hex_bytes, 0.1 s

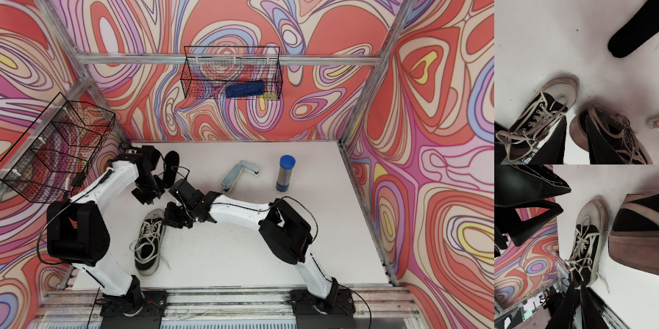R -283 744 342, -77 64 -2, 64 77 6, 7. L -351 757 443, -10 99 8, 64 0 77, 25. Camera 873, 0 78 63, 100 0 0

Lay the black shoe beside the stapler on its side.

800800800800800800ED67A976C7E782B7F8721BAD
